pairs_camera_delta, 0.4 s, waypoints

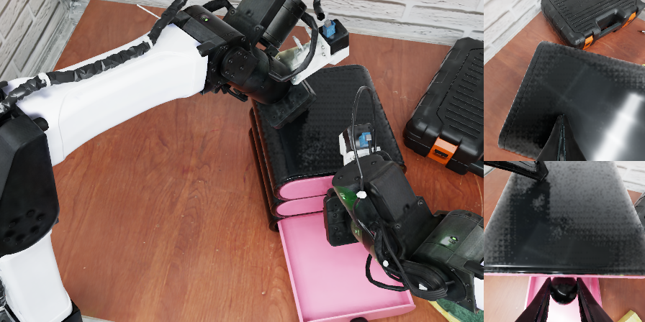R 146 49 700, -14 -24 96, 98 -16 10, 31. L 89 -85 724, 55 19 81, 44 76 -48, 0. Camera 766, 1 -54 -84

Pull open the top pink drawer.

R: position x=+16 y=+54 z=-33 rotation rx=-8.0 ry=+1.7 rz=-0.6 grip=-10 | L: position x=-3 y=+8 z=+8 rotation rx=-1.6 ry=-1.6 rz=+0.9
